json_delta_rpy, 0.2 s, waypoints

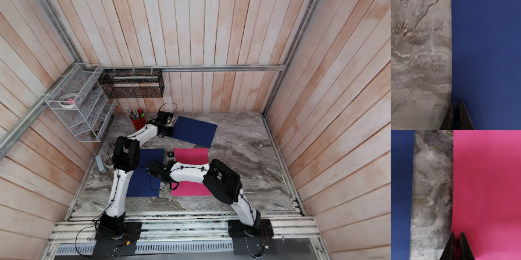R 261 67 33, 47 1 -88, 0 -100 -1, 8. L 577 112 17, 53 -18 -83, -34 -94 -1, 8. Camera -135 -60 890, 64 0 -77, -2 -100 -1

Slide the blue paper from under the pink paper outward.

{"right": {"position": {"x": 3.7, "y": -3.3, "z": -1.2}, "rotation": {"roll": -1.9, "pitch": -1.0, "yaw": -0.5}, "grip": 0.00}, "left": {"position": {"x": 6.2, "y": -2.0, "z": 10.0}, "rotation": {"roll": -0.9, "pitch": -2.1, "yaw": 0.0}, "grip": 0.00}}
